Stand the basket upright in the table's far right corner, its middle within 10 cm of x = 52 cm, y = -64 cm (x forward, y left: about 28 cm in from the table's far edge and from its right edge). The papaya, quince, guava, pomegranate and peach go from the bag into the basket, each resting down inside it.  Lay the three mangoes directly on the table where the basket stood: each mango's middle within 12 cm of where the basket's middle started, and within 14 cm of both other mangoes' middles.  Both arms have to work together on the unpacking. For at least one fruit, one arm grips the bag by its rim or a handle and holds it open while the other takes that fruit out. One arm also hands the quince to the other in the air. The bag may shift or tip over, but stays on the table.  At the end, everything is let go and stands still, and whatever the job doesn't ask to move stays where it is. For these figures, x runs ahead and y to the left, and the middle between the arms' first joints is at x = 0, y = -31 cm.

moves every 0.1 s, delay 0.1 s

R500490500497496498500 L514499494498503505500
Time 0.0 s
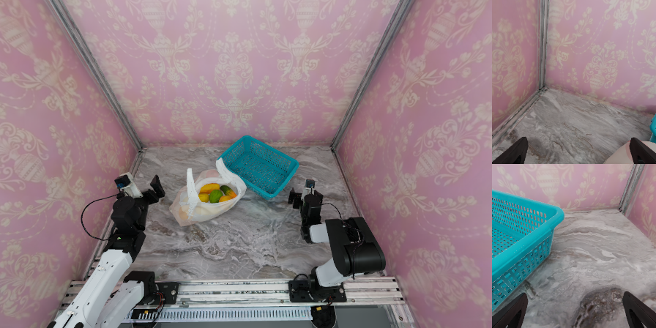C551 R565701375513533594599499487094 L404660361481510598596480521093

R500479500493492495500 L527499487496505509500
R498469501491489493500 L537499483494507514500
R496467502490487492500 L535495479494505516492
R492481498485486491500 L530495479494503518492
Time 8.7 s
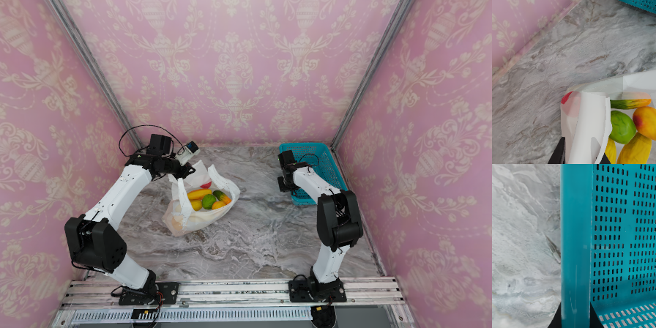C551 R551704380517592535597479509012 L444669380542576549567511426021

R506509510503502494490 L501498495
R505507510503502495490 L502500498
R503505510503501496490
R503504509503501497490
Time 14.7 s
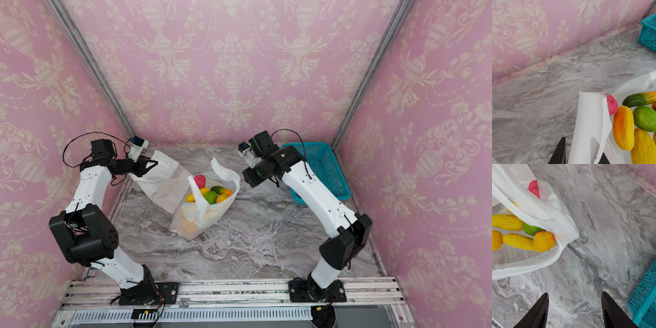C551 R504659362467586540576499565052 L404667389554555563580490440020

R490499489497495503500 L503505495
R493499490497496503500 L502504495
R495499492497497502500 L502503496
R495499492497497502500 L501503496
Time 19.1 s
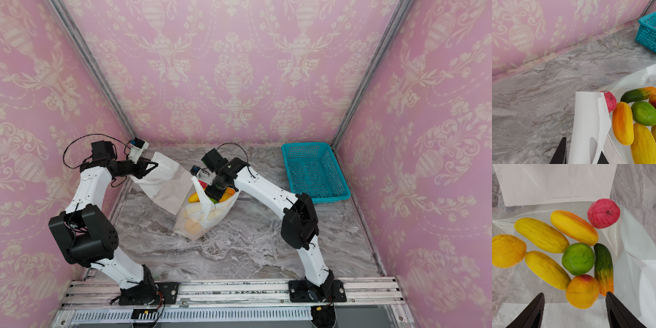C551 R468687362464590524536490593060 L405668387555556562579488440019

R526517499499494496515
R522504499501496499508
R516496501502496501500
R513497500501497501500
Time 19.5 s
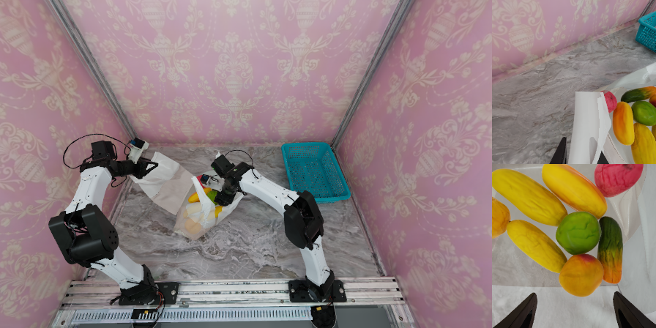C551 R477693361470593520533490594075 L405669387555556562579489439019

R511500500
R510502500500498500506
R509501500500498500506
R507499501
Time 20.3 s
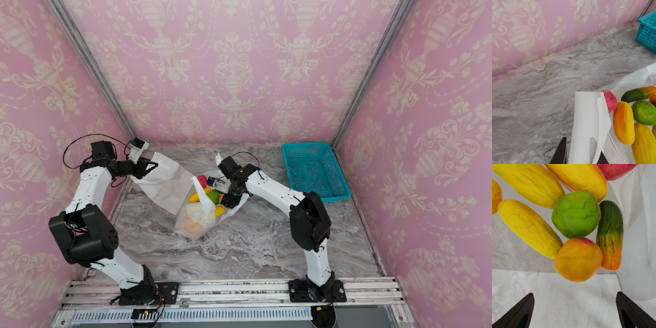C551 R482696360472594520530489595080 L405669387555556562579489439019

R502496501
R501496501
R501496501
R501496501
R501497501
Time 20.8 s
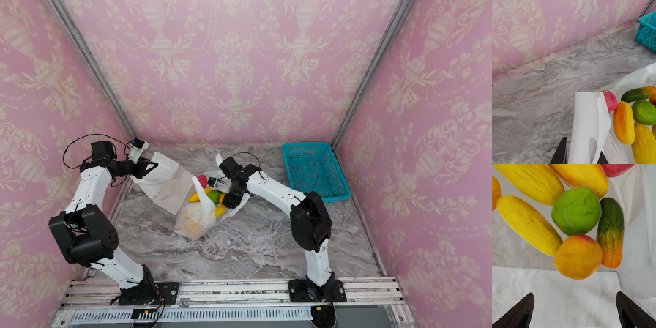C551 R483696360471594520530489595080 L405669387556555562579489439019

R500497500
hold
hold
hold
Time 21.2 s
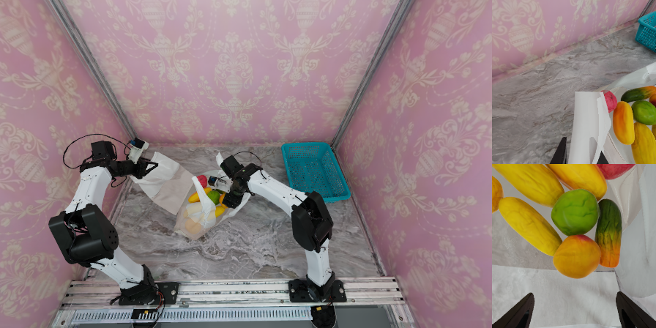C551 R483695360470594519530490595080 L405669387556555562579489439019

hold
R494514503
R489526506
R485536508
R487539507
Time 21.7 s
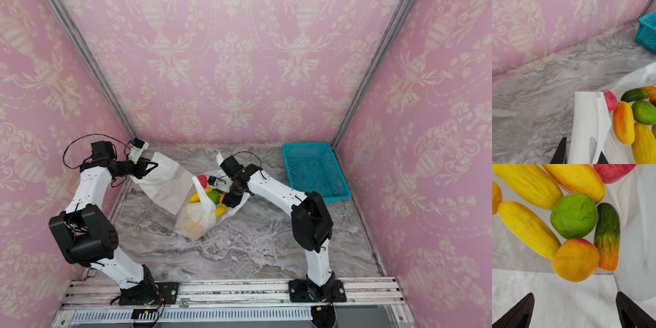C551 R481696362469592521530488595080 L405669387556555562579489439019

R488541506497501498500
R489538504497501498500
R488533504
R489531502
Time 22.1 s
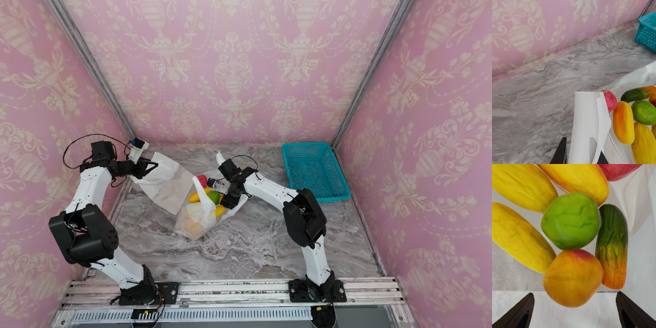C551 R479704364469593521530489595080 L405669387556555562579489439019

R490529501
R491527500
R492526499498501498500
R492526499497501498500
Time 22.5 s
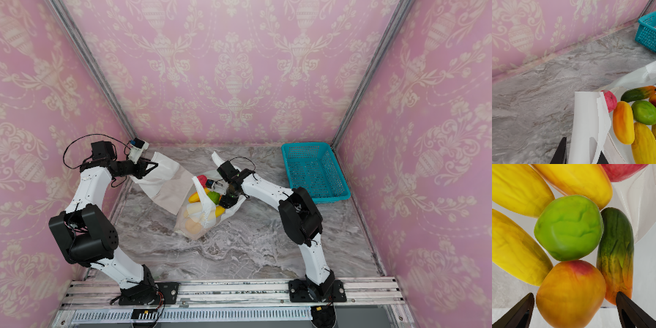C551 R477707366469593521530489595080 L405669387556555562579489439019

R493526498497501498500
R495524497497501497500
R496521497497501497500
R497520496497501497495
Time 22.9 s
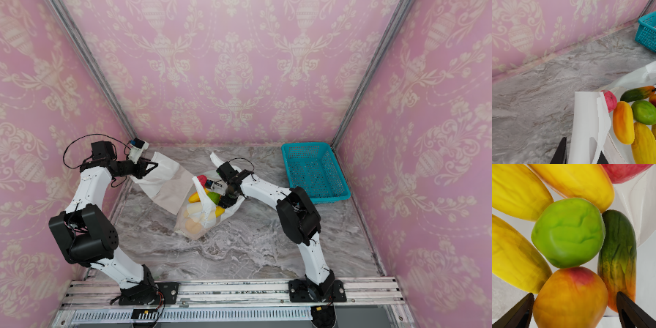C551 R476708366468592521530488595080 L405669387556555562579489439019

R497519496497501497495
R497520496497501497490
R498518496497501497490
R500516497497501497490
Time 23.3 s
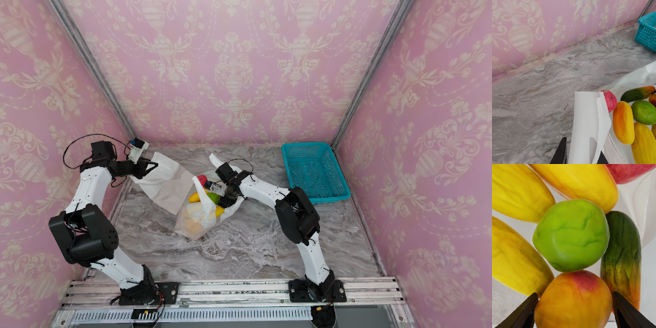C551 R475710365468593521530489595068 L405669387556555562579489439019

R500513498498501498490
R501511498498501498490
R502509497498501498490
R503507497498500497490
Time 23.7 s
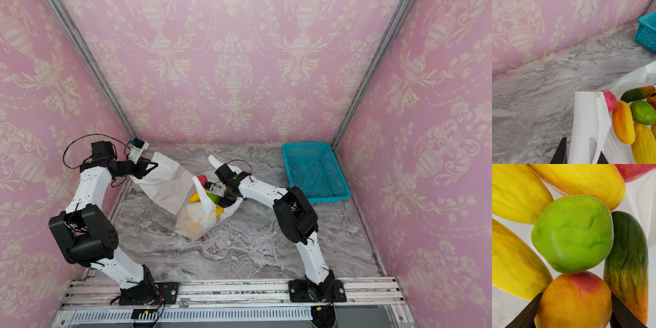C551 R475711366468593521530489595061 L405669387556555562579489439019

R503506496498500497495
R503505497498500498495
R504504497499500498495
R504504497499500498505
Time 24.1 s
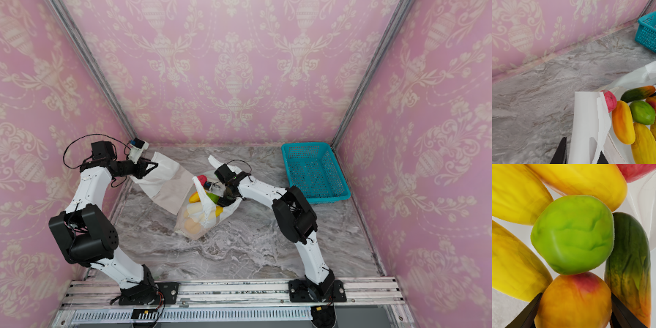C551 R474712366469593521530489595061 L405669387556555562579489439019

R504504497
R503504497
R503504497
R503504497
R503504497
R503504497
R503503497
R503503497
R503503497
R506479495500500501500
R509455492502500504500
R506431489503501506500
R500410490506501509500
R493417498508501511500 L497501502
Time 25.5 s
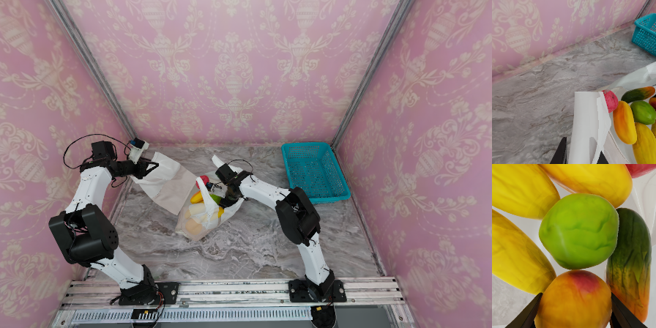C551 R479706361473595516530493595061 L406668387557554561578487438019

R477411503511501514500 L497501502
R477428507511501514500 L498501502
R469418507512502515500 L498500502
R475432508511502514500
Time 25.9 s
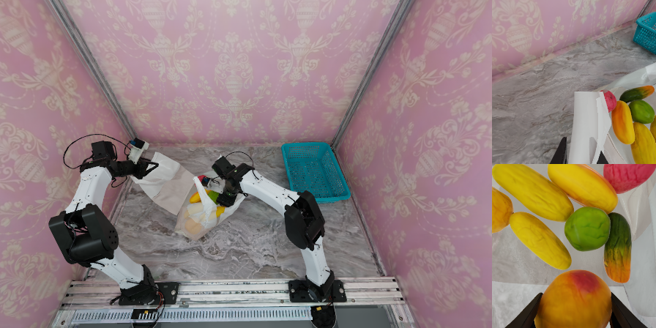C551 R475693358470594518530492595061 L405669387556555561578488439019

R477418504512504515500
R481412498512507515500
R485422500511506514500
R505421494510511514500
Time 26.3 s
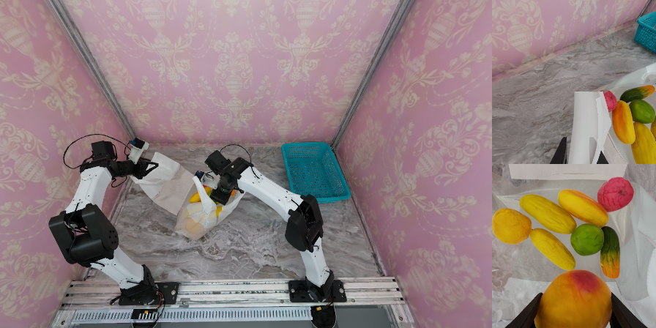C551 R470678356466591522533489594061 L405669387556555562578488439019

R528425488508516512500
R527431492508514512500
R530433499510514514500
R531446505510514514500
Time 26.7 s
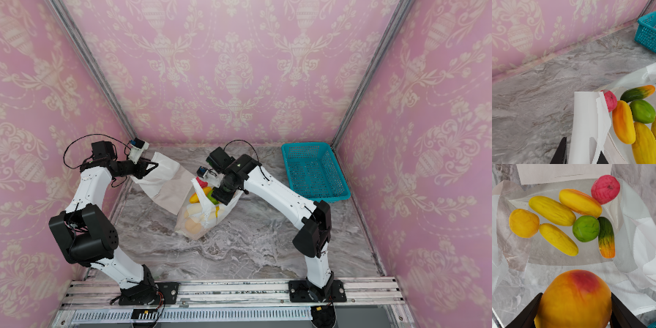C551 R478668350468591526543490590061 L405669387556555562578488439019

R537457507508515512500
R541460515509516512500
R540460521510516513500
R538462523511515513500
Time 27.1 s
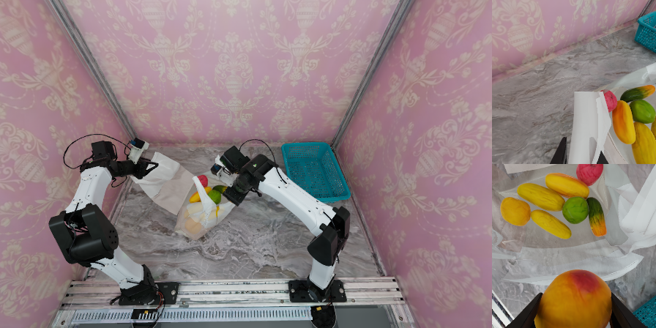C551 R492667350473593527556492583061 L405669387556555562578488439019

R534466529512514513500
R531469533513514513500
R528470537513513513500
R525471541514513513500
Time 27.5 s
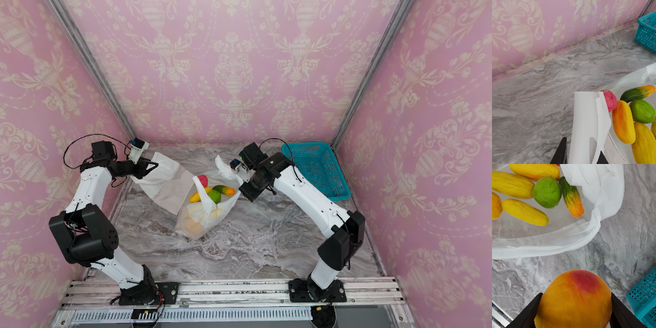C551 R506670355479593529568493573061 L405669387556555562579488439019

R523470544515512513500
R521471544515511513500
R520473545515511512500
R520476547514511511500
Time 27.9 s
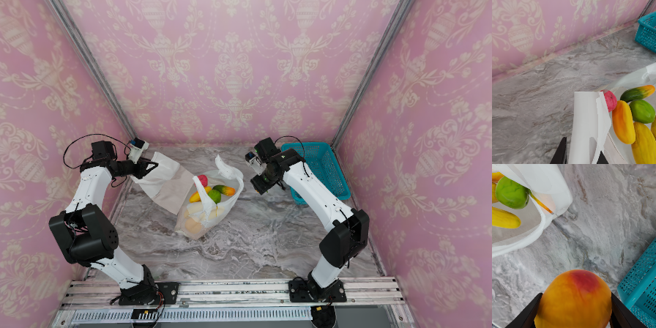C551 R517671364481593532578494563061 L405669387556555562579488439019

R520480547514510510500
R521483549513510510500
R521481550514511509500
R521480550514511509500
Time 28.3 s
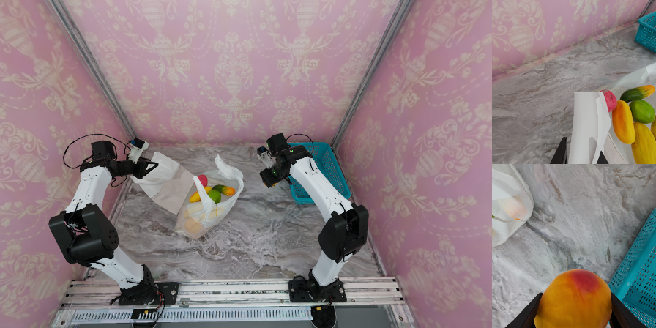C551 R527676373485593533585495553061 L405669388556555562579488439018

R522478552515511508500
R523474554516511508500
R523471555517511508500
R524472555517511508500
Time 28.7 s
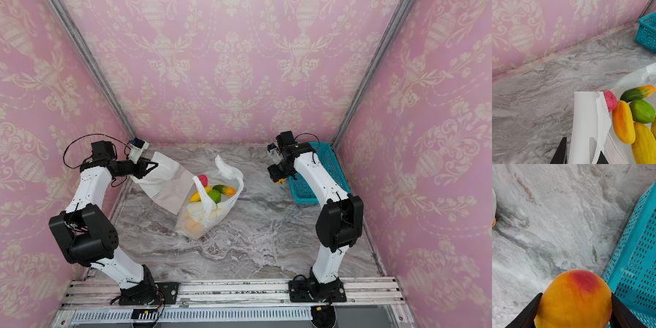C551 R536682382489594532591497542061 L405669388556555562579488439018

R525473555517512507500
R525474555517512507500
R526474555517512506500
R528473556517512505500
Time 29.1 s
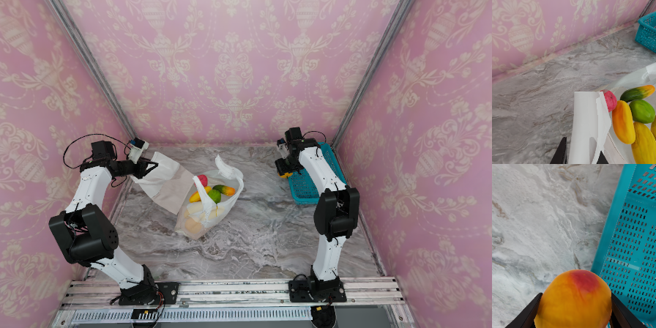C551 R545686391491594533595498530061 L405669388556555562579488439018

R529473556517512505500
R530474555516512504500
R532477553515512503500
R533482550513513503500
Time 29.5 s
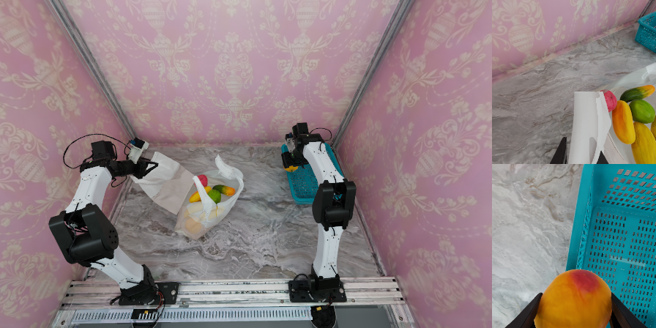C551 R554688403494593536598499519061 L405669388556555562579488439018

R532488547513511502500
R530491544513509502500
R528494543514508501500
R526496544515505501500
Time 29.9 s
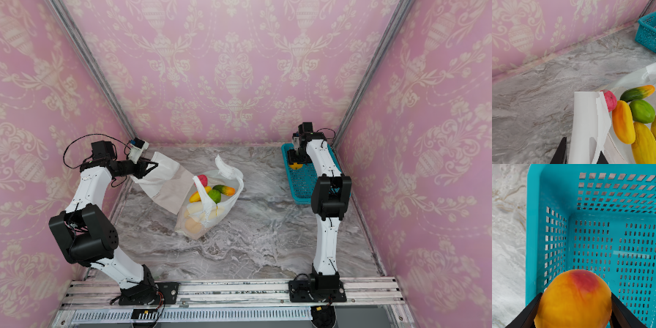C551 R562697410496595532600501510061 L405669388556555562579489439018

R524498545517504501500
R522498546518502500500
R519498546519501500500
R516497545518500500500
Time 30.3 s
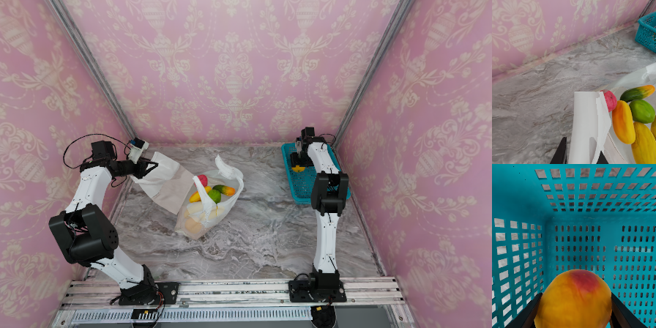C551 R567709415498595532600501505061 L405669388556555562579489439018

R514495542518499500500
R512492540517499500500
R512484539518499500500
R511489537517499500500
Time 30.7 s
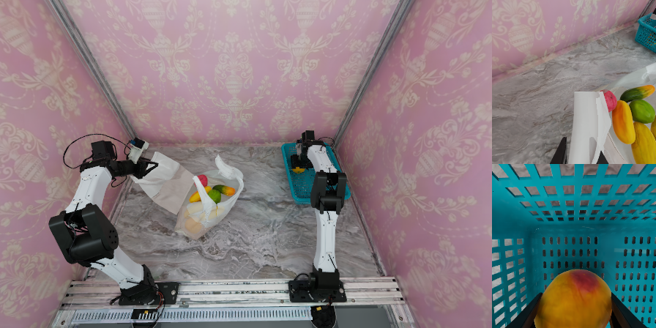C551 R569714419497594534600501506061 L405669388556555562579489439018

R510493534515499500500
R510496532514499499500
R509498529513500499500
R509501528512500499500
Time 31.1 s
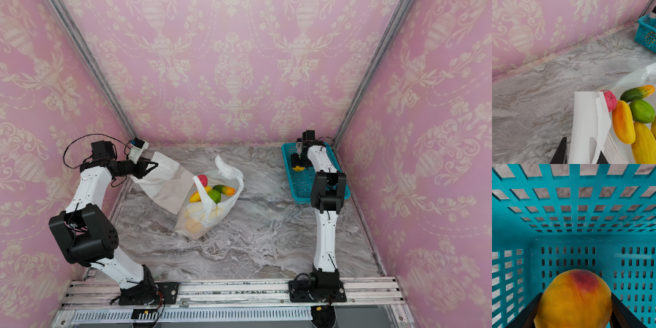C551 R569714422497592538600501506061 L405669388556555562579489439018

R509504526510500499500
R509507524509500499500
R509507522508500500500
R509507520508500500500
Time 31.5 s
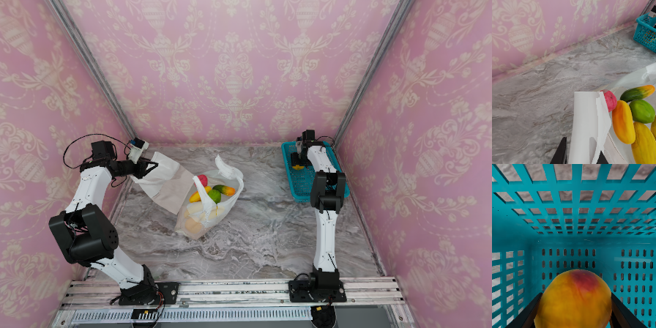C551 R569714424497591541600501506061 L405669388556555562579489439018

R509507518507500500500
R508507517506500500500
R508508515506500500500
R508507515506500500500
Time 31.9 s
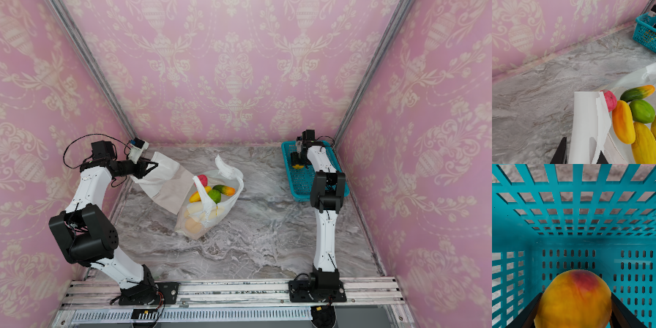C551 R569714425497591542600501506061 L405669388556555562579489439018

R508508514505500500500
R508508514505500500500
R508508514505500500500
R508508514505500500514
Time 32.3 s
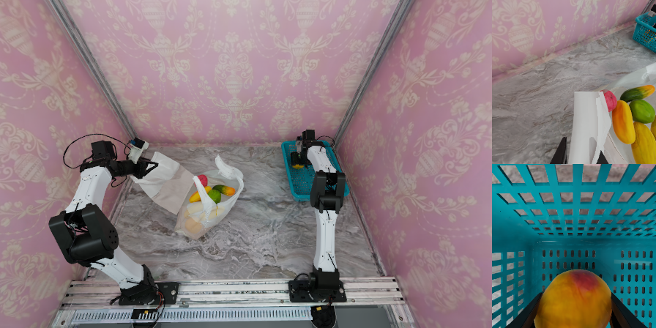C551 R569714425497590542600501506061 L405669388556555562579489439018

R508508513505500500512
R508506512505500500507
R508491515508500499500
R508484517509500500500
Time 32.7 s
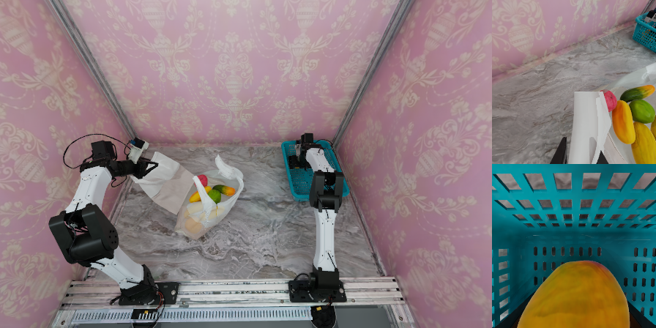C551 R570720424497592539600501506073 L405669388556555562579489439018

R506484515508500500500
R502461507507499500500
R498438499506497500500
R492417491506494500500
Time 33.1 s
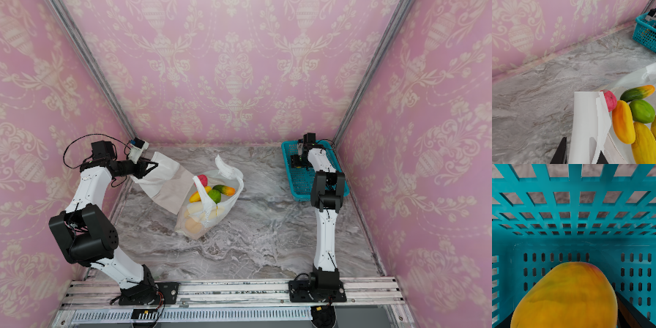C551 R572719426497591541600501506073 L405669388556555562579489439018

R493422492506495500500
R491410487507493500500
R492430490506494500500
R482432479504491500500
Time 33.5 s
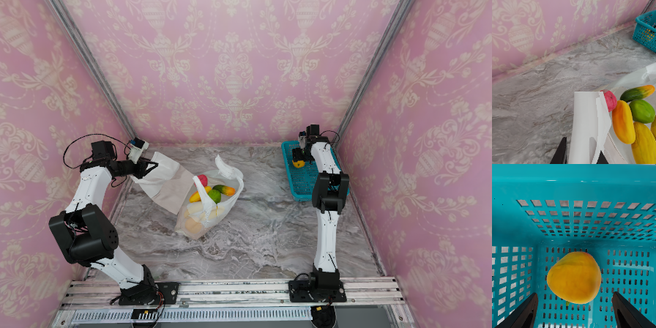C551 R571701424495589545599500511073 L405669388556555562579489439018

R473429469504488500500
R475439473504490500500
R465436467505488500500
R455440463505486500500
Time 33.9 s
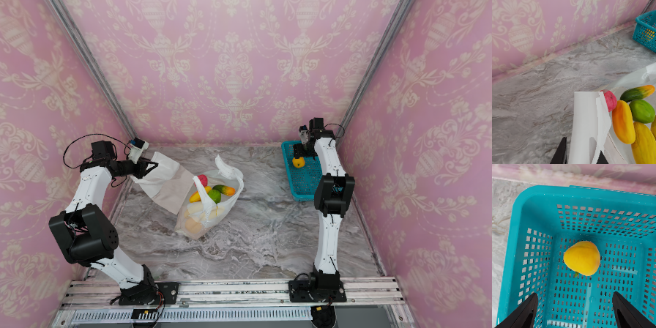C551 R567687418492588546598500519073 L405669388556555562579489439018

R446442454503484500500
R458451465503488500500
R460448464504488501500
R460450460504488501500
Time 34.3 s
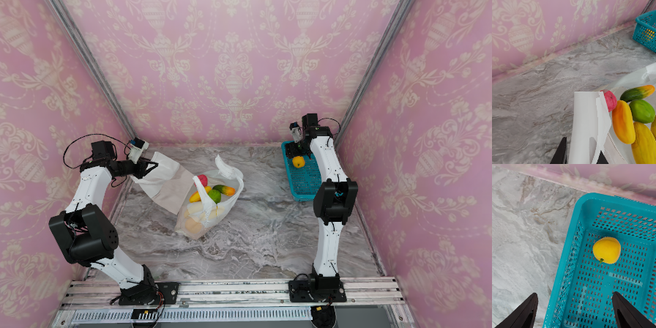C551 R553676409485588546595499532073 L405669388556555562579489439018

R454447452503487500500
R463454460503489500500
R464459463504490501500
R470467465503491501500
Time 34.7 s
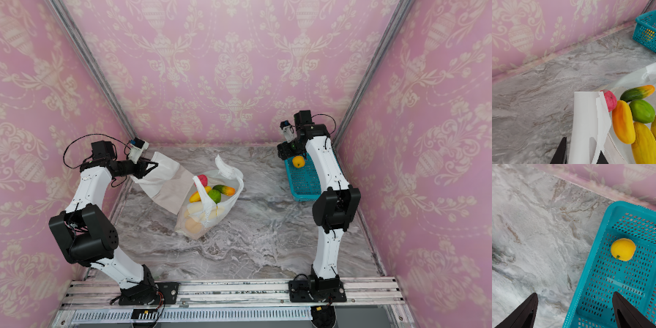C551 R541666399480587545590498543073 L405669388556555562579489439018

R470471463503492501500
R466473460503491501495
R462475458504490501495
R463477459505491501495
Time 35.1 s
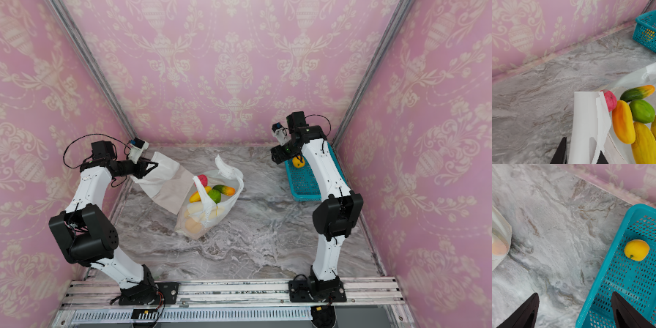C551 R532663390476587543586499551069 L405669388556555562579489439018

R464479461505492501493
R465480465506492501494
R467480467507493501500
R468481467507494501495
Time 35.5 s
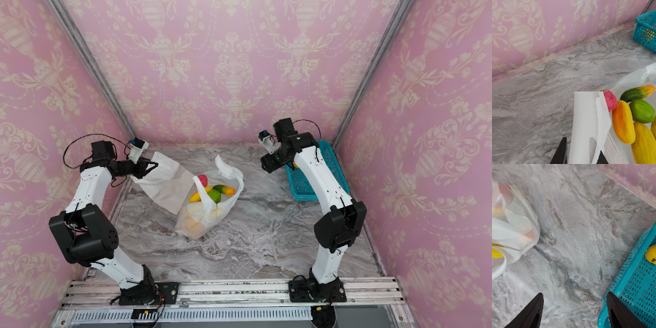C551 R520663379471587539579498561062 L405669388556555562579489439018

R468480466507495502495
R468479467507495502500
R468480468506495502494
R468481470506495502495
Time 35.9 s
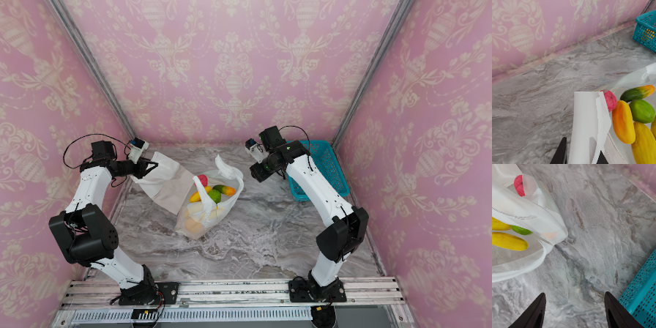C551 R507662368468587538572497569054 L405669388556555562579489439018

R468483471506495502500
R466484473506495503500
R464483476506495503500
R463482478506496503500
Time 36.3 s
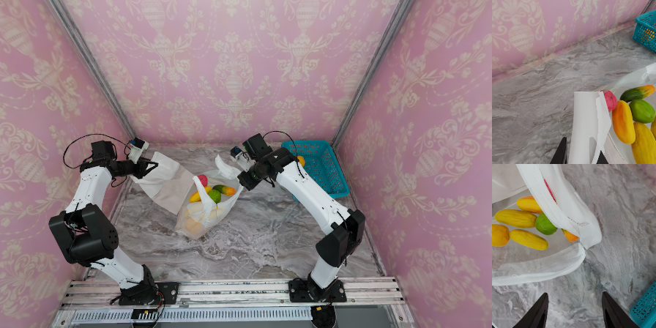C551 R494662359464586536565496576052 L405669388556555562579489439018

R462484482506496503500
R459485487505495503500
R457488490505495503500
R457494497505495503500
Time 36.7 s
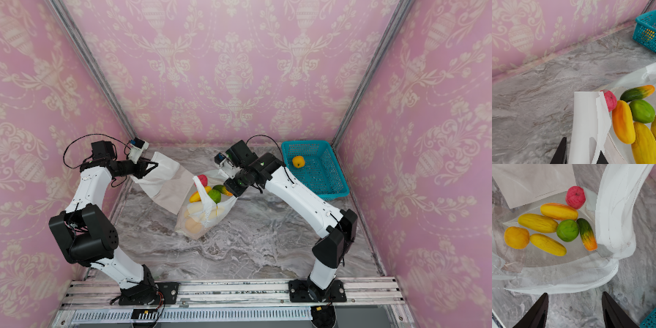C551 R483662355461585535559494581052 L405669388556555562579489439018

R458499502505494503500
R459501507505494503500
R461504514505493503500
R463506517505491503500
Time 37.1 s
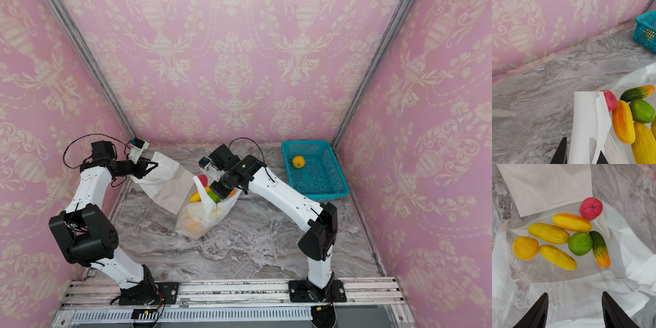C551 R470668356459585532553494584052 L405669388556555562579489439018

R465507518505491503500
R470512517504489501500
R476517515503488499500
R479521514502487497500
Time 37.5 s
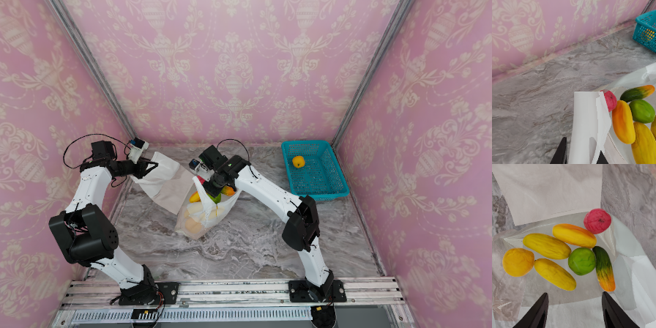C551 R461677362458586529545491589052 L405669388556555562579489439018

R489525511500488496510
R499527509499490494510
R506527505497491494505
R505515502498493496500
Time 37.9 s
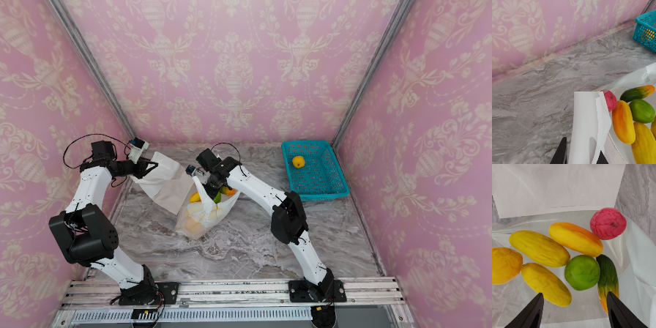C551 R460689367462589524536491593062 L405669388556555562579489439018

R506514499497494497521
R506512497497496497521
R507513497496497497511
R508515497496498497500
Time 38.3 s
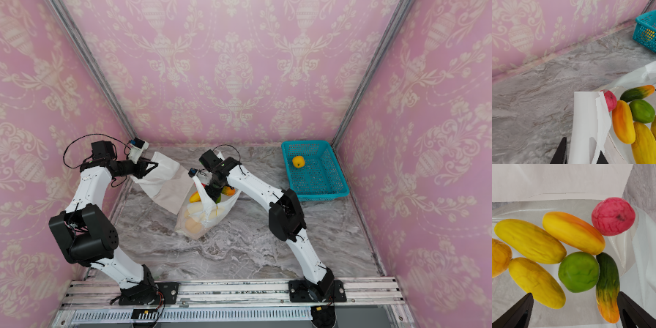C551 R461694368464591520532491594082 L405669388556555562579489439018

R507515496496498497500
R506511496496498498500
R504507497497498499500
R503506496497498499500
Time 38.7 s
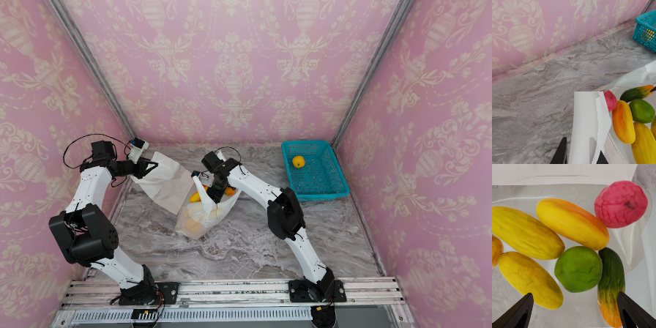C551 R463698368466593517531494595082 L405669388556555562579489439018

R504506496497498499500
R503505495497499499500
R503504495498499499500
R502503496
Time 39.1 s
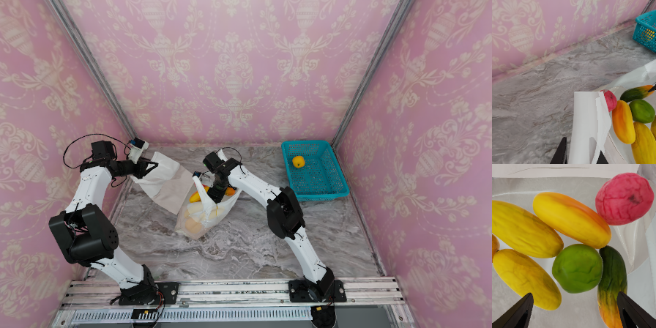C551 R464700369467593516530495595082 L405669388556555562579489439018

R501502496
R500499496
R500498497
R500498497
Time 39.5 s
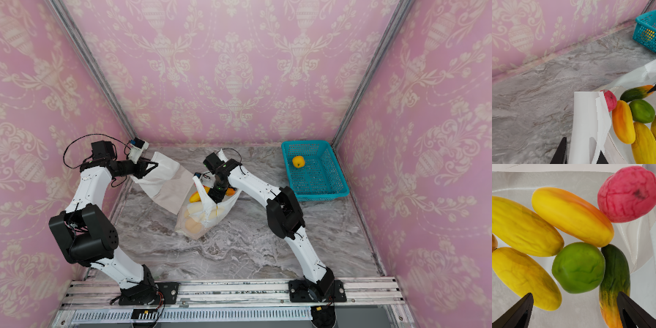C551 R465701368468593515530495595082 L405669388556555562579488439018

R500497497
R500497497
R500497497
R500497497
R500497498
R500496498
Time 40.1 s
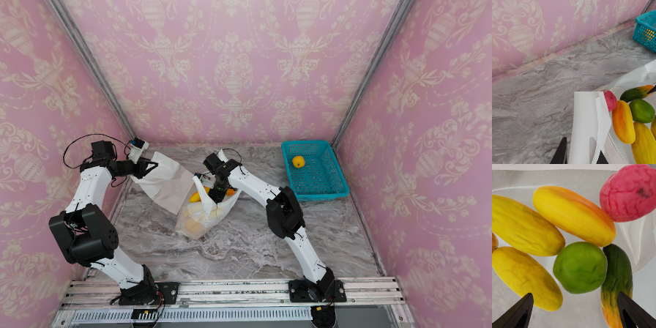C551 R465702368468594514529496595082 L405669388556555562579488439018

R500496499
R500496499
R500496499
R500496499
R500496499
R500496500
R500496500
R500496500
R500496500
R500496501
R500496501
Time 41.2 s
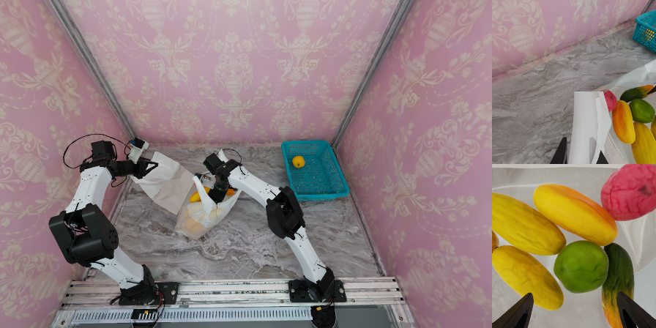C551 R465702368468594514529496595082 L405669388556555562579488439018

R500498500
R499499500
hold
hold
